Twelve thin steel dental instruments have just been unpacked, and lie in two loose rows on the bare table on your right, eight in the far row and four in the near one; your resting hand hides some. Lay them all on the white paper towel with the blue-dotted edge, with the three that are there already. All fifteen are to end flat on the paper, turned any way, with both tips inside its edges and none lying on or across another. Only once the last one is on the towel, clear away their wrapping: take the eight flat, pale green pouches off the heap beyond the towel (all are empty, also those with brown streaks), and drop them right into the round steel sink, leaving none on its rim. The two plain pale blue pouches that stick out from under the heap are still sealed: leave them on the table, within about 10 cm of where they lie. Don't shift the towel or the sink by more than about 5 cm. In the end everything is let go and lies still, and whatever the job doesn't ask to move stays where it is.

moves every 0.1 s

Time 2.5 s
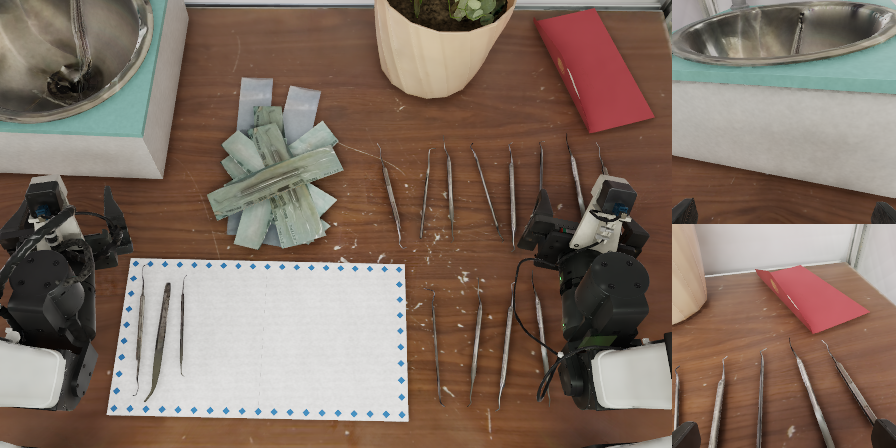C567 R578692341517529594598505480093 L414690342477520595597507522093

R489499503493498500493
R479497505486496500493
R470494508480495500488
R467500508475495500492
R469516502468496498488
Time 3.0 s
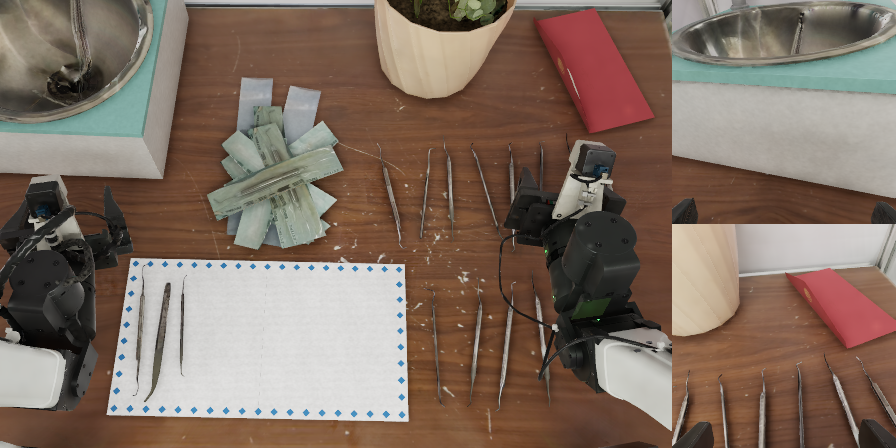C567 R567685346509539592599504488077 L414690342477520595597507522093

R470525496464497497492
R471523494465497497488
R472520494466497497492
R472521494466497497488
R472520493466496497491
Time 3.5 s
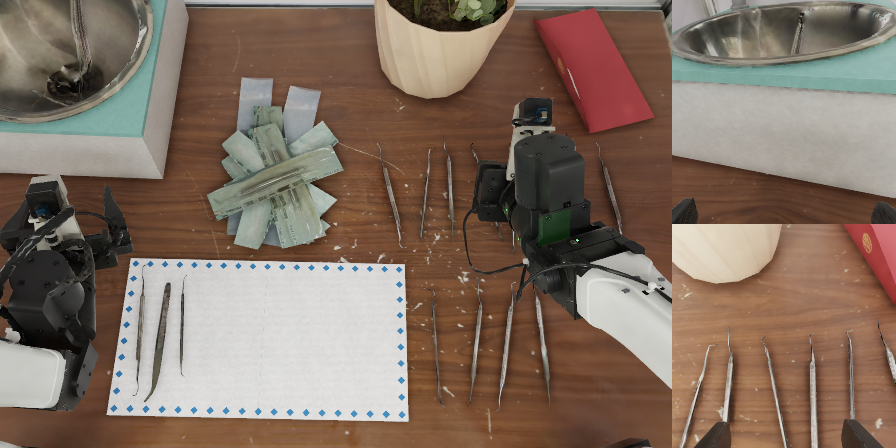C567 R553687351504568573600498496059 L414690342477520595597507522093

R470517492467496498491
R469516491467495498495
R468516490468495498493
R468516489468494498495
R469516488468494498494
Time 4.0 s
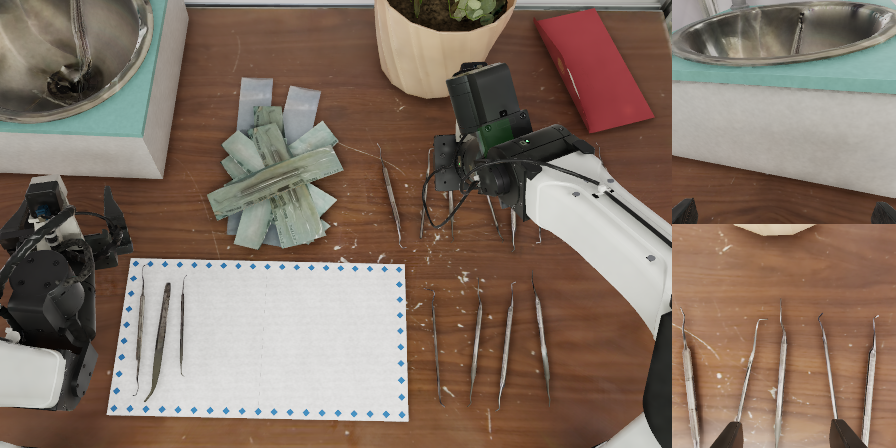C567 R539690355501588547600497504047 L414690342477520595597507522093

R469514487467494498500
R472514486469495498494
R476513483471495498495
R482513480474496497500
R490509479480497497500
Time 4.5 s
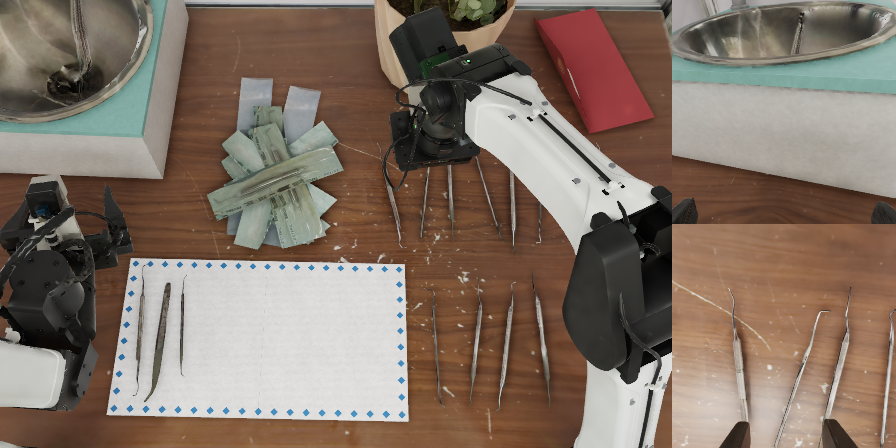C567 R527694358498598521599499512040 L414690342477520595597507522093

R493507481483498498500
R493505482485498498500
R492505487486498498500
R491506488486498498500
R493507487486498498500
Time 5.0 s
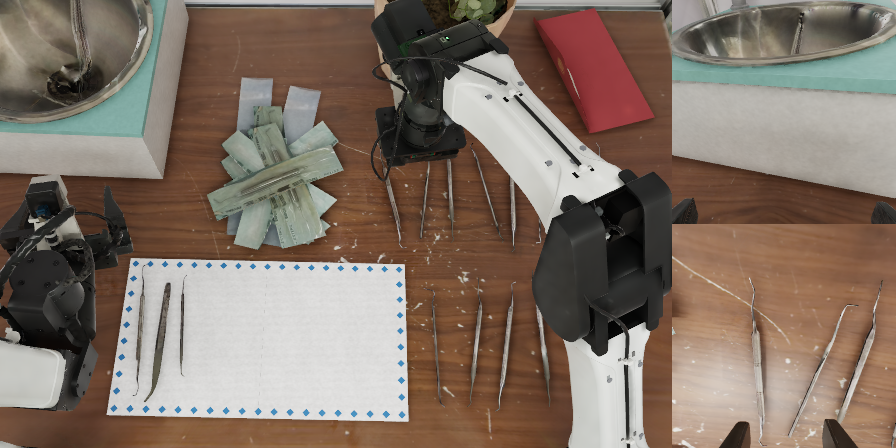C567 R523695358498599510599500515040 L414690342477520595597507522093

R493506486487498498500
R494505486487498498500
R496504485489498498500
R498504486491499498500
R501504484492499497500
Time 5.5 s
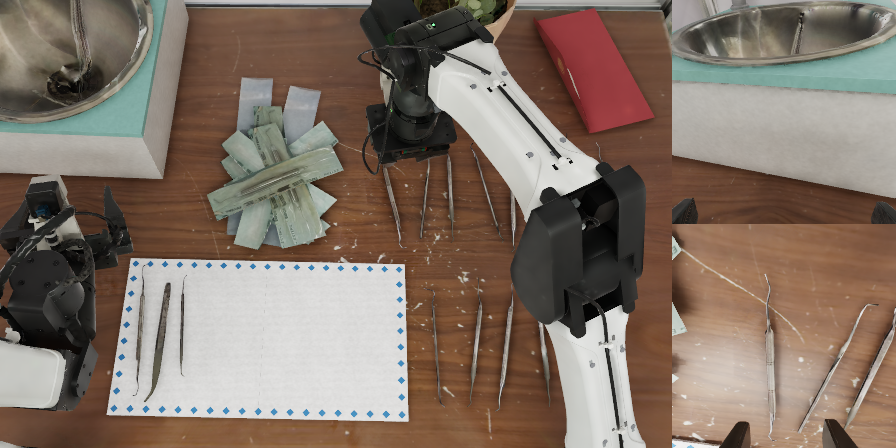C567 R521695358498600503599501516040 L414690342477520595597507522093

R501503487493499498500
R501503489494500498500
R501503490494500498500
R500503491495500498500
R500502493497500499500
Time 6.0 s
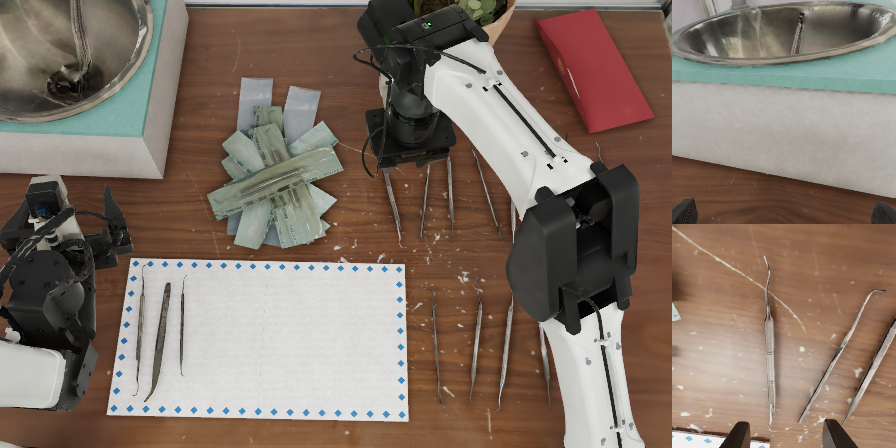C567 R521696356500600499599500516040 L414690342477520595597507522093

R501501496
R501500498
hold
hold
hold
hold
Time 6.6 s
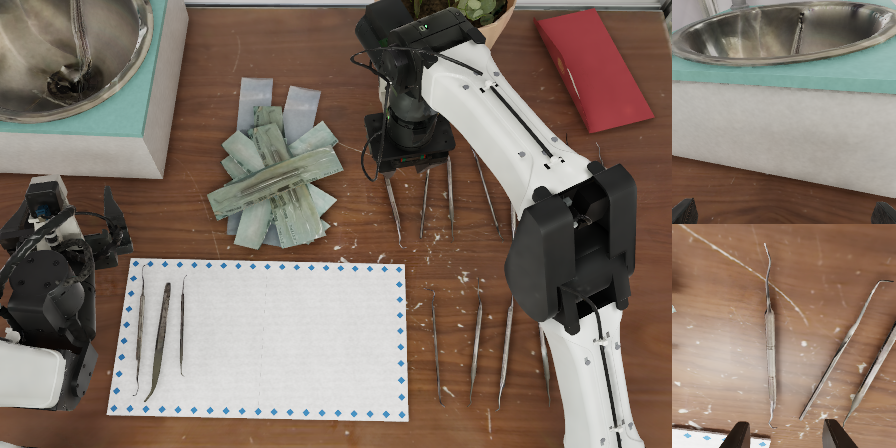C567 R521697354501600497599500516040 L414690342477520595597507522093

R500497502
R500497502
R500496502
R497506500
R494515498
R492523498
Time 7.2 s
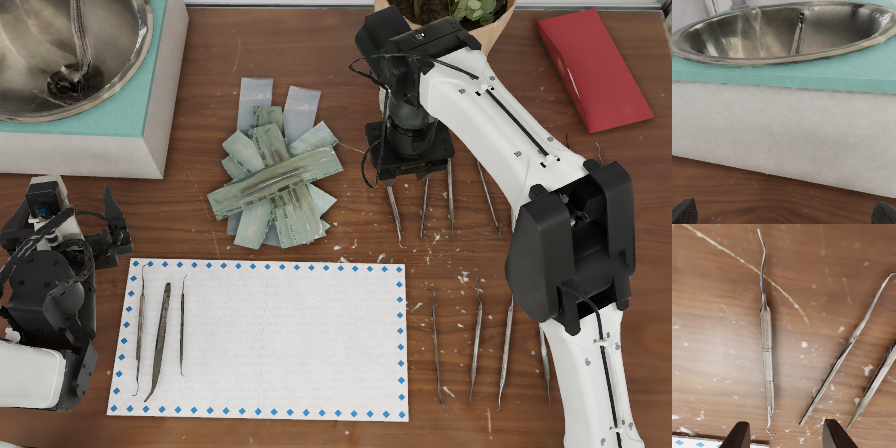C567 R522702353502600494599499516040 L414690342477520595597507522093

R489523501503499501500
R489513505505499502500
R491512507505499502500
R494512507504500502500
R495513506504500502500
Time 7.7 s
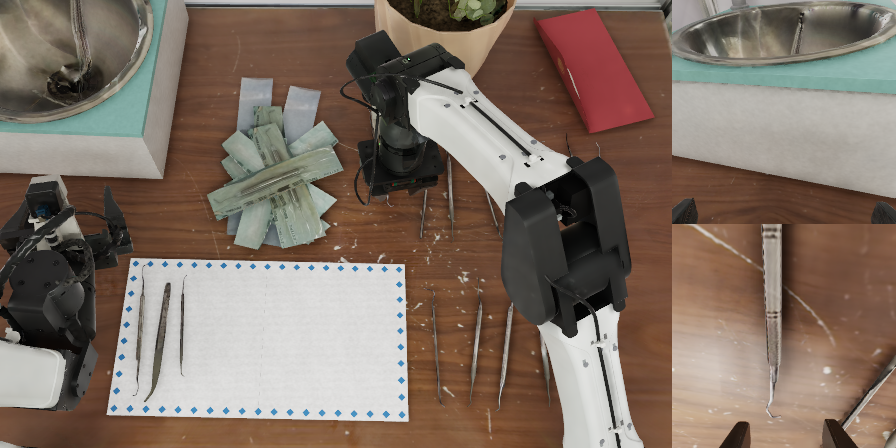C567 R520709352502600495599499517040 L414690342477520595597507522093

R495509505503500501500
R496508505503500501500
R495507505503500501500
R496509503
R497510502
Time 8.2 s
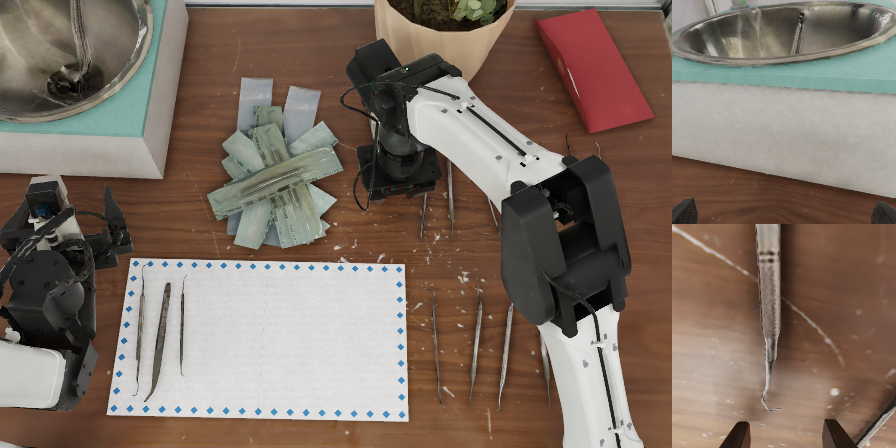C567 R519713352501600496599500516040 L414690342477520595597507522093

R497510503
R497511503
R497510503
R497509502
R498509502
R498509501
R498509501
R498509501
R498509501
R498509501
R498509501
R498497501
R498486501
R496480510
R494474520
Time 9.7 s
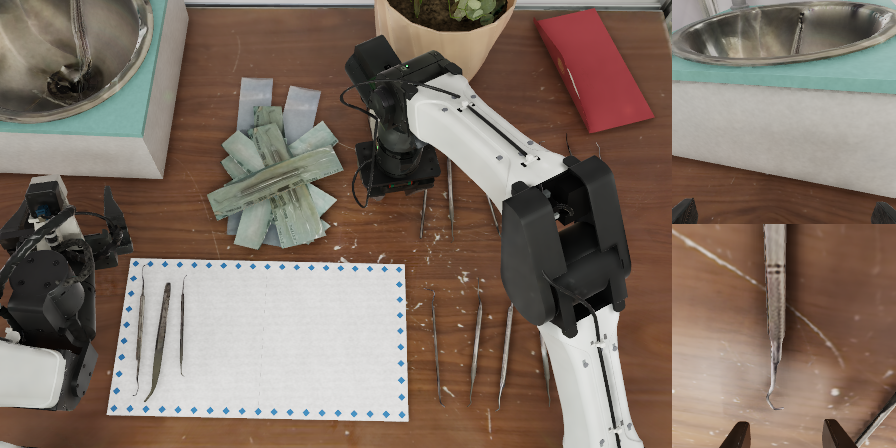C567 R518709355499600499599501516040 L414690342478520595597507522093

R493481529
R498497528496500498500
R501509524498500499500
R505512521501500500500
R509508511501500500500
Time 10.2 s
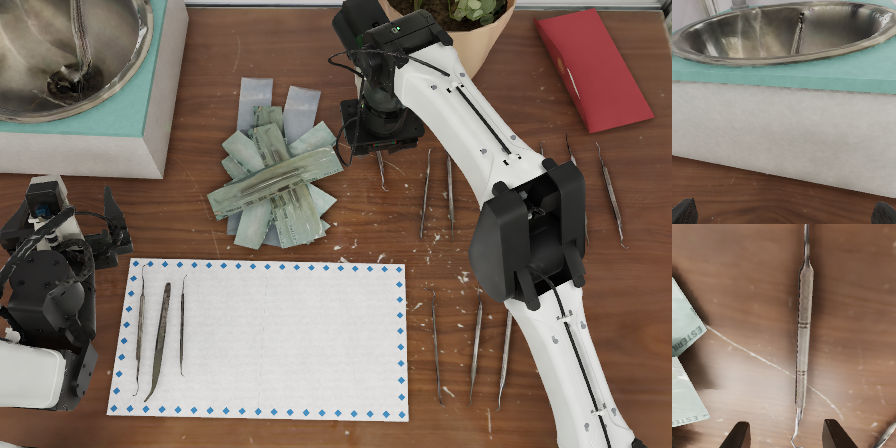C567 R513706368496600505599503515040 L414690342478520595597507522093

R505509516504499501500
R501514520505499502500
R500518520506499502500
R502516516504499501500
R503519511
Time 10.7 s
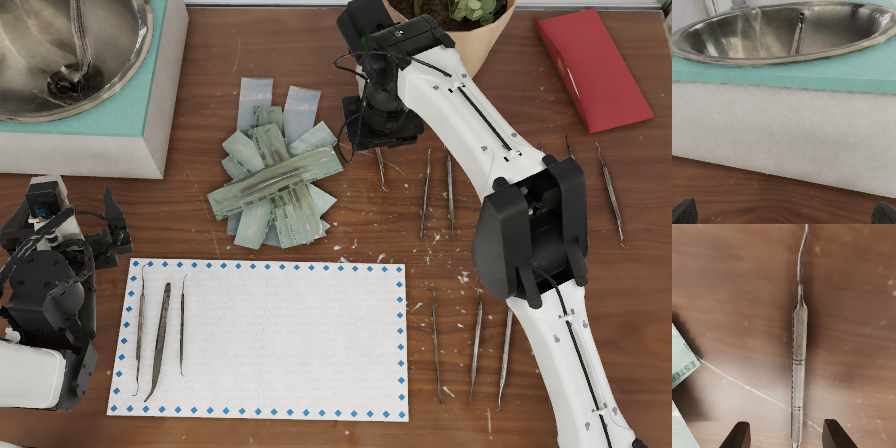C567 R513709371494599510599504516040 L414690342478520595597507522093

R503515510
R504518508
R504519506499499499500
R504518506
R505519506
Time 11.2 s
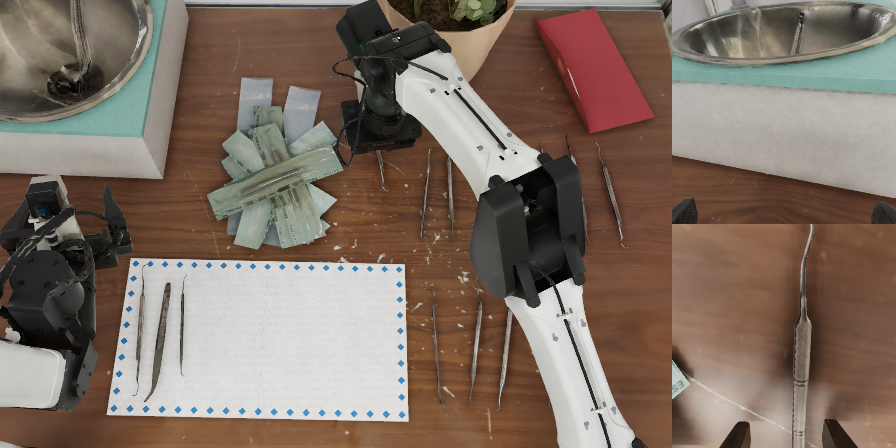C567 R513713372494599509599504516040 L414690342477520595597507522093

R504515506
R504512507
R504512507
R504512507
R504512507
R504511507
R504512507
R504512507
R504511507
R504512507500499499460
R504511507500499499460
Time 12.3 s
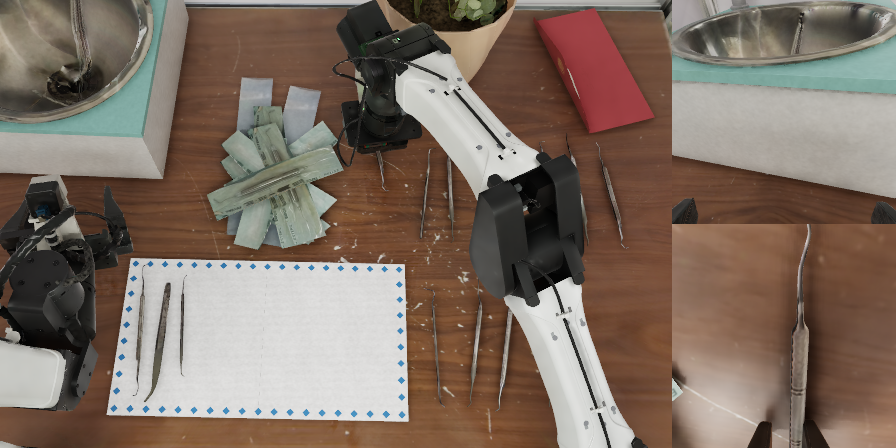C567 R513713373494599510599504516012 L414690342478520595597507522093

R503511504499499499483
R502511501498499499495
R503511500498500499495
R503511499498500499495
R503498499500500499495
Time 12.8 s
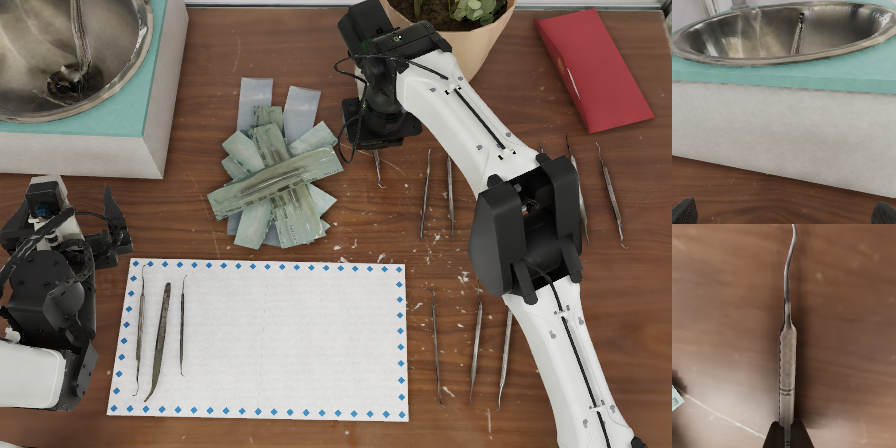C567 R513713374494599511599504517006 L414690342478520595597507522093

R503484499501500500495
R501470497503500501495
R499457495505500502495
R491451486504501503495
R483445479504502503495
R476449472502503503495
R469458464499503501495
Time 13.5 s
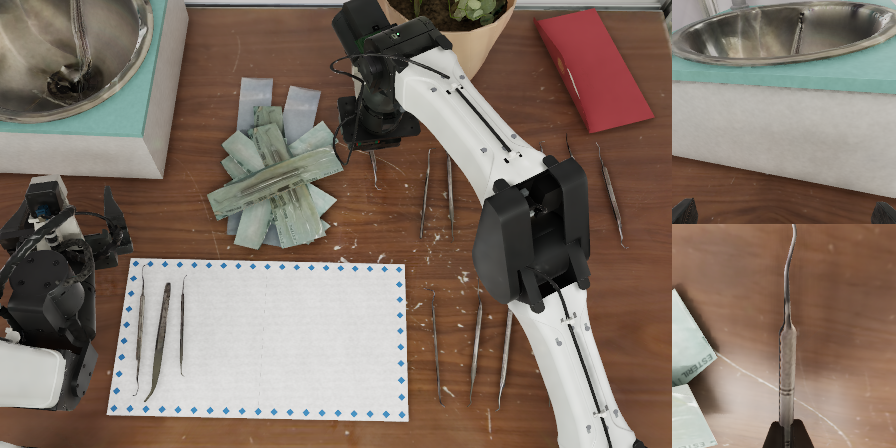C567 R510707369493599511599505516006 L414690342478520595597507522093

R467469458496504500495
R470474457496505500495
R473474459497506501495
R474474459499507502495
R473470461501507503495
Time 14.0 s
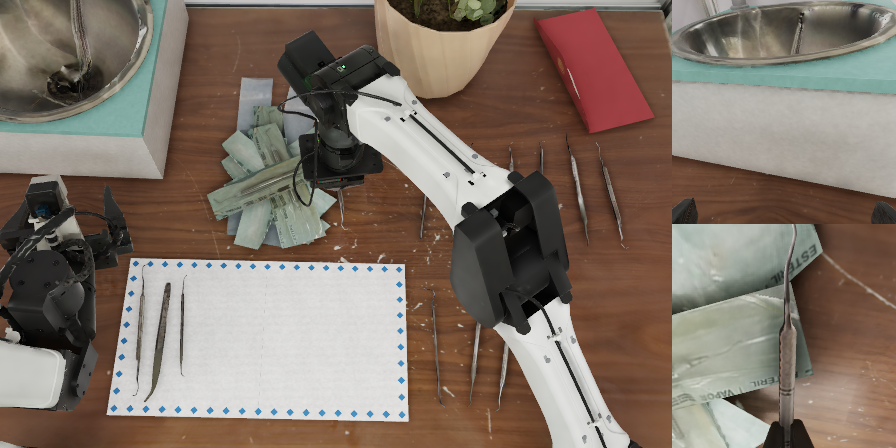C567 R499708353497600501599502513006 L414690342478520595597507522093

R470468463503506504495
R467467467504506506495
R467470467504506506495
R467472467503507506495
R467472466503507505495
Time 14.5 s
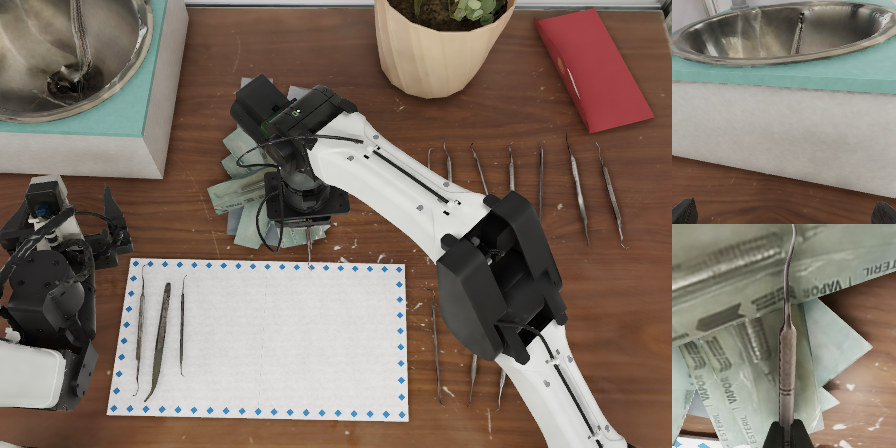C567 R487708339497600501599503510006 L414690342478520595597507522093

R467472465502507506495
R469474463502506505495
R470475461501506505495
R469477460500506505495
R469478460499506505495
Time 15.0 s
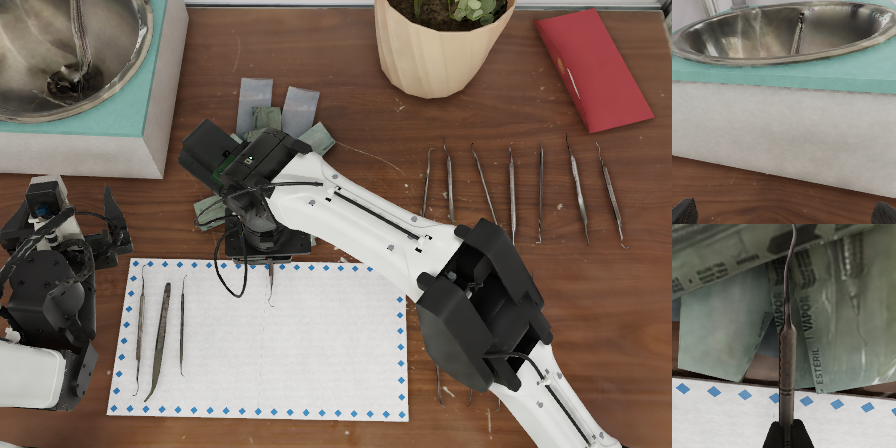C567 R476707326495600501600505505006 L414690342478520595597507522093

R470478460499506504495
R471479461499506504495
R471479462500506504495
R472481462499506503495
R472484462499507503495
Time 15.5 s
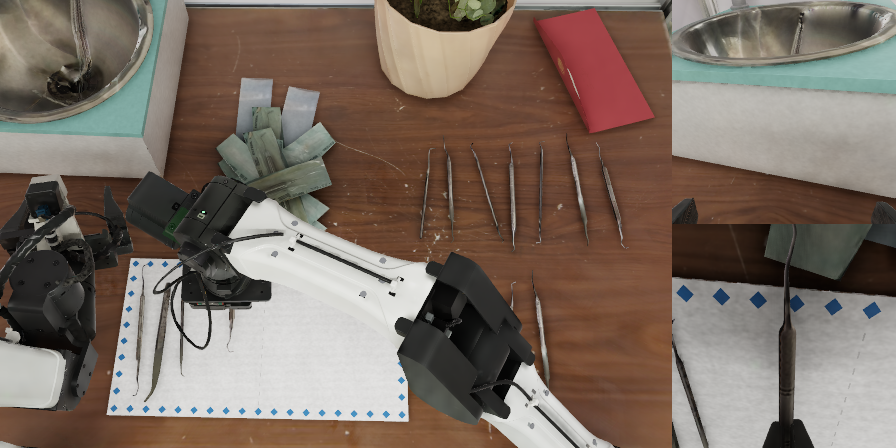C567 R463705311491600499600509502006 L414690342478520595597507522093

R481486474499506502495
R486493476498506501495
R488496479498505500495
R487497478499505500495
R489494483500504501495
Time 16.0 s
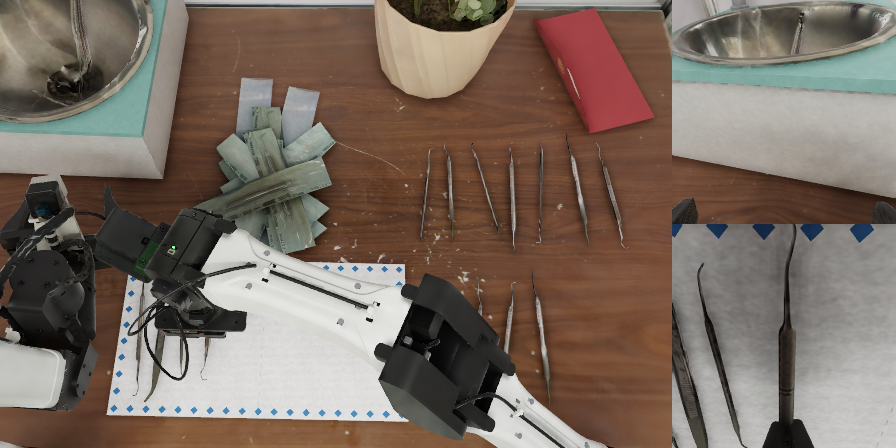C567 R457707303491600498600509498006 L414690342478520595597507522093

R493495486
R495497492
R497500495
R498501495
R497500495
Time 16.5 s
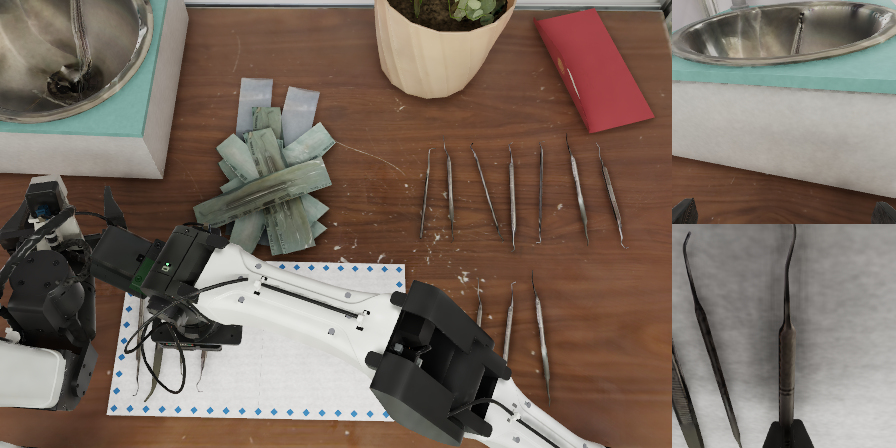C567 R456710301491600498600509497006 L414690342478520595597507522093

R496499495
R496500495
R498503494
R498502494
R499501494
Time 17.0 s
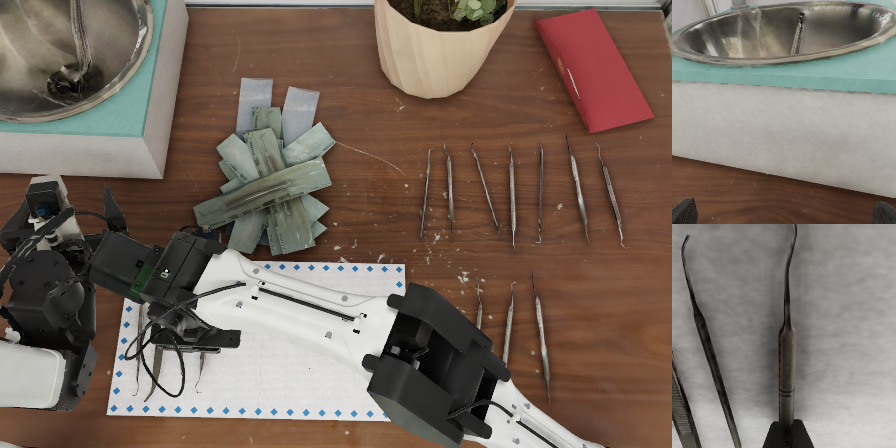C567 R456711301491600500600509496006 L414690342478520595597507522093

R499499494
R499499494
R500499494
R500499494
R500498494
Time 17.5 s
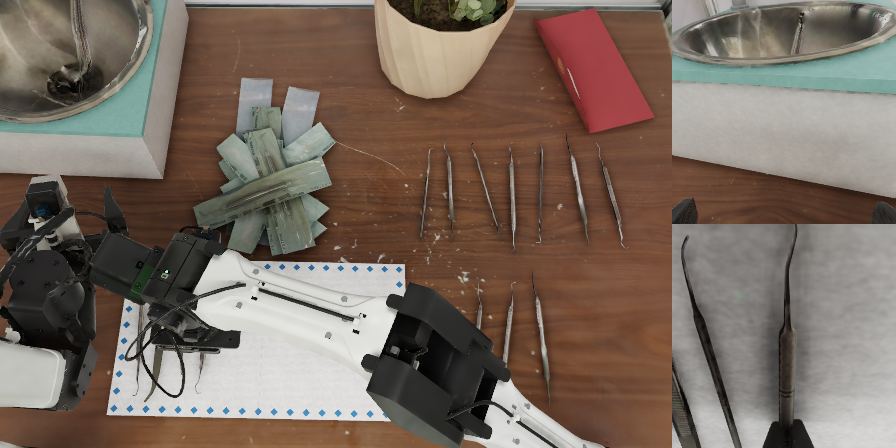C567 R456712301491600500599509496006 L414690342478520595597507522093

R500498494
R500498494
R500497494
R500496494
R500496494498500500514
R500496494498500500511
R500496495499500500509
R500496497
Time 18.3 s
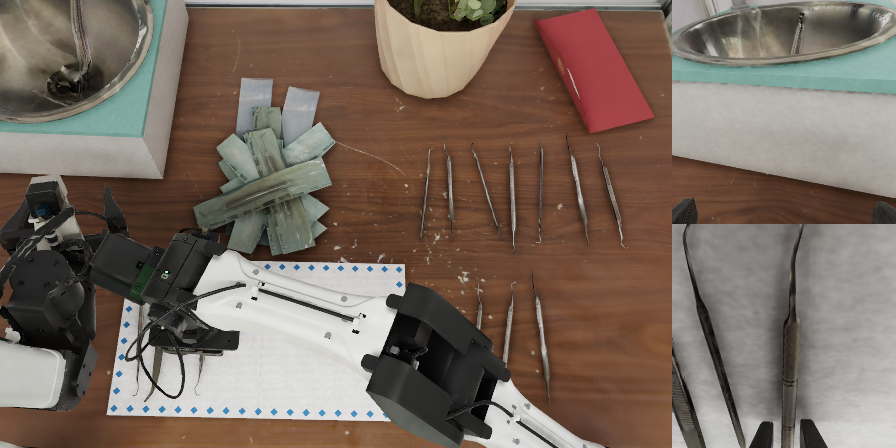C567 R455712300489599498599510496016 L414690342478520595597507522093

R501496498
R501495498
R502482500
R503469501
R510461509
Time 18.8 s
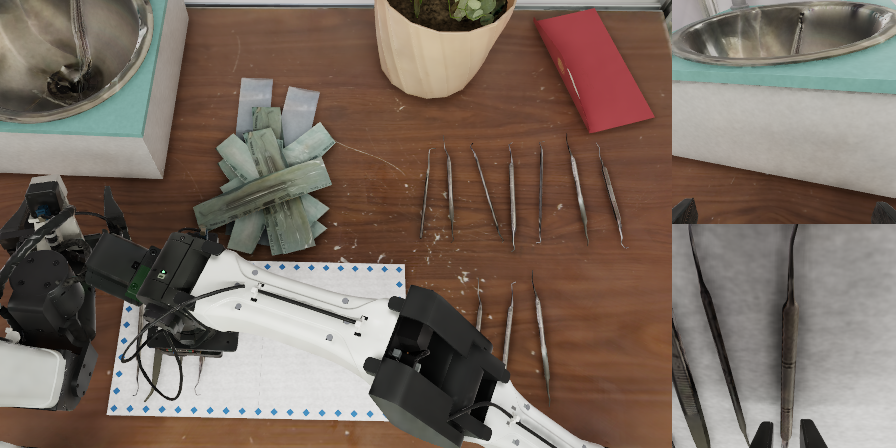C567 R455708299490599498599510496016 L414690342478520595597507522093

R518460515
R532471521500501498500
R539473528
R542476532501502500500
R539480532
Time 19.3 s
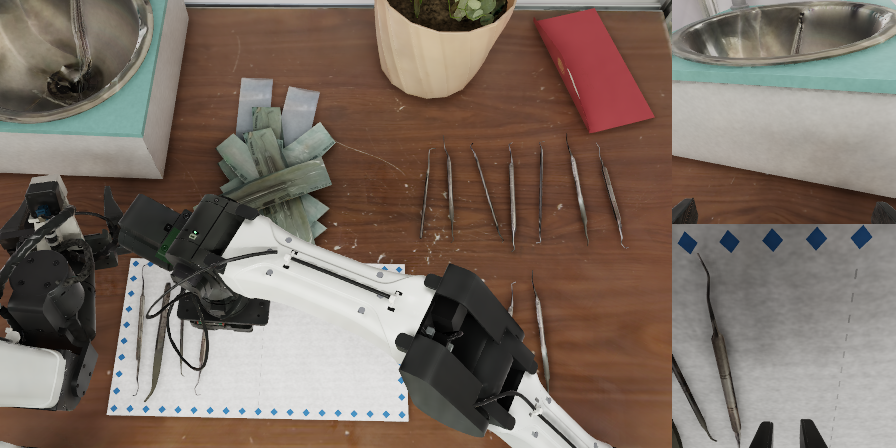C567 R467704306495600496600504492016 L414690342478520595597507522093

R534482531503500503505
R532483530503499503505
R531483531503499504500
R531482533504499504500
R532483533504498504500
